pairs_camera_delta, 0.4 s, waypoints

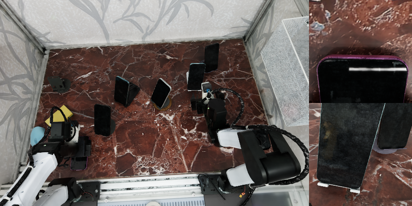R 228 -43 869, -3 -69 73, 97 -18 -14, 91. L -331 201 845, 0 19 98, 100 -6 1, 90. Camera 864, -2 -39 -92

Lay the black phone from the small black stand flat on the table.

R: position x=+0 y=+0 z=+0 | L: position x=+60 y=-59 z=-126 rotation rx=+24.3 ry=+6.7 rz=+10.8 grip=+1
